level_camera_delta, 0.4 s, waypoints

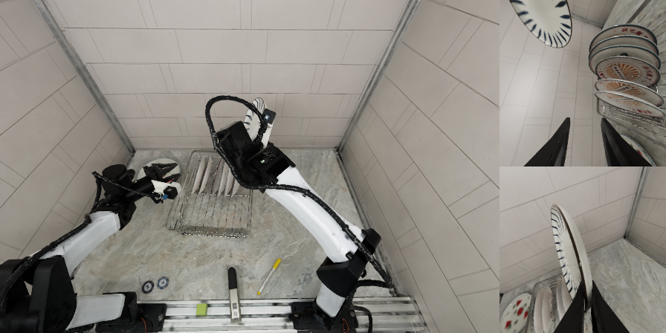R 36 419 456, 25 37 89, 91 22 -35, 7. L -263 563 455, 67 17 72, 6 96 -27, 42. Camera 806, 1 76 65, 100 -1 0

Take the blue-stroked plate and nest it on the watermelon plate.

R440520530475470548493 L512490506504500500501
